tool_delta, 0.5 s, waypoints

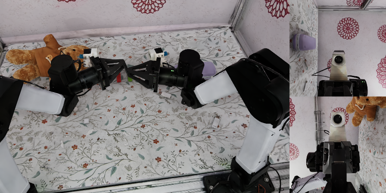R -40 508 453, -99 1 16, 1 100 -1, 18. L -78 508 489, 85 2 52, 1 -100 1, 15. Camera 691, 0 82 58, 100 0 0

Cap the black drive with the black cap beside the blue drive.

R504499499500504500482 L495502501500497500521
